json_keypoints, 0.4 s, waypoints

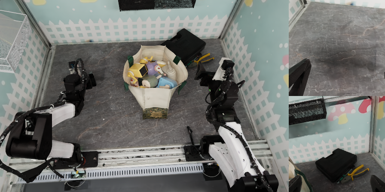R 309 -314 274, 100 -6 2, -5 -99 -15, 95. L 397 288 126, 92 12 -36, 14 -99 1, 94. Camera -158 1 873, 49 -3 -87, -6 -100 0
{"right": {"points": [188.8, -307.5, 272.0, 311.7, -257.6, 282.5, 305.5, -371.0, 265.8]}, "left": {"points": [286.5, 273.2, 169.0, 405.3, 231.4, 126.6, 389.6, 344.6, 125.1]}}

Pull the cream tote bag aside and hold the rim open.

{"left": {"points": [287.2, 174.5, 304.6, 362.9, 117.3, 216.9, 365.6, 212.7, 209.3]}}
